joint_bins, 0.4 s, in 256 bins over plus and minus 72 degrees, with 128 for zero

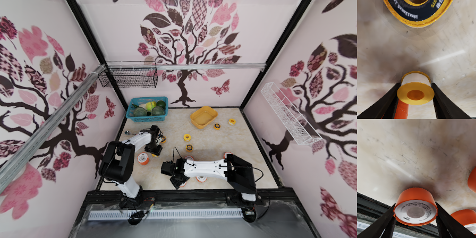R joints 75 117 81 -55 0 37, 94 54 21, -1 -1 -100, 61 -79 0, 69. L joints -12 100 58 -48 1 8, 277 238 17, -1 0 -100, -37 -93 0, 58. Camera -57 63 797, 64 0 -77, -1 -100 -1

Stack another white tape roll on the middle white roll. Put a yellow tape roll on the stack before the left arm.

120 121 141 107 128 119 170 132 116 145 98 128 119 135
